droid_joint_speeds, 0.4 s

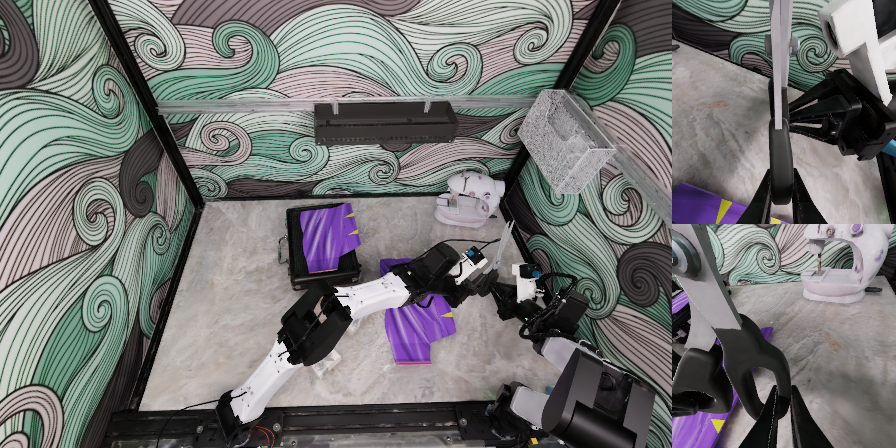R joints -35 70 18 16 -51 -16, 299 -353 107, 86 35 -36, 29 -93 -21, 10. L joints -59 135 108 -5 19 -4, 285 -281 124, 13 -85 -50, -93 -28 24, 16. Camera -116 75 884, 64 -1 -77, -2 -100 -1

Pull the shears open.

[-0.01, 0.01, 0.01, 0.00, -0.01, -0.01, 1.00, 0.00, 0.00, 0.05, -0.07, 0.00, 0.01, 1.00]
